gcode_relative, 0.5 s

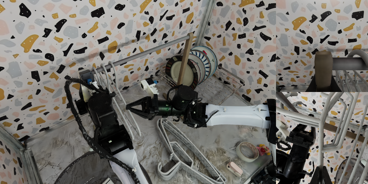R 453 148 344, 50 85 14, 30 -2 -95, 6. L 568 249 416, 100 -7 -1, -7 -100 -1, 17. Camera 134 338 870, 52 -37 -77, -56 -83 1

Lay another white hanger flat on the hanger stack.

T1 G91 G1 X-1.6 Y0.2 Z28.2 A0.1 B-0.3 C0.2 S0.0
T2 G91 G1 X0.0 Y0.0 Z0.0 A0.0 B0.0 C0.0 S0.0
